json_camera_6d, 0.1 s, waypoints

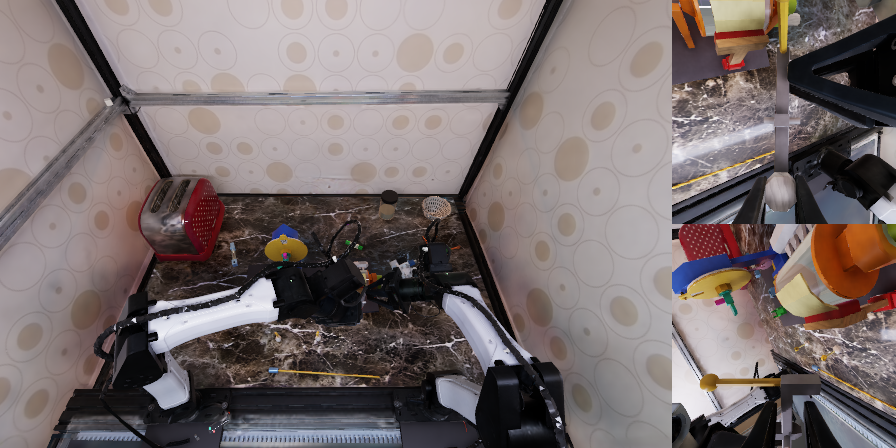R 89 178 773, -85 19 49, 42 81 42, 19. L 44 216 711, 49 41 77, 87 -19 -45, 21. Camera 885, 0 -64 -77
{"right": {"position": [0.089, 0.178, 0.773], "rotation": [0.315, -0.558, 0.768, 0.417, 0.808, 0.416], "gripper": 0.019}, "left": {"position": [0.044, 0.216, 0.711], "rotation": [0.040, -0.890, 0.455, 0.869, -0.194, -0.455], "gripper": 0.021}}

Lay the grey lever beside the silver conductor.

{"right": {"position": [0.097, 0.178, 0.762], "rotation": [0.293, -0.559, 0.776, 0.413, 0.806, 0.425], "gripper": 0.019}, "left": {"position": [0.043, 0.215, 0.711], "rotation": [0.040, -0.889, 0.456, 0.865, -0.198, -0.461], "gripper": 0.010}}
